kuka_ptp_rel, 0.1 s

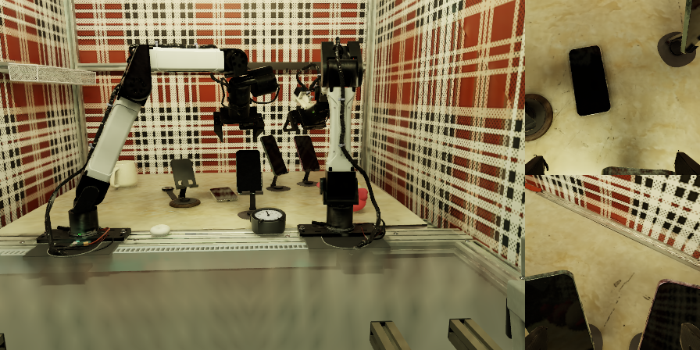R joints -6 95 72 -12 -36 -23, 472 -255 214, 71 51 -48, 58 -81 0, 89. L joints -68 116 117 -78 -35 -70, 252 -57 208, 59 6 -80, 10 -99 1, 89. Camera -896 -86 338, 98 -4 -21, -4 -100 -1

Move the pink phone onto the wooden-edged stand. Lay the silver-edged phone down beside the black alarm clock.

R: PTP_REL {A1 -0.43, A2 0.31, A3 1.09, A4 -0.97, A5 0.69, A6 0.02}
R: GRIP(89.2)
L: PTP_REL {A1 1.33, A2 0.32, A3 0.04, A4 0.20, A5 1.07, A6 0.75}
L: GRIP(89.2)
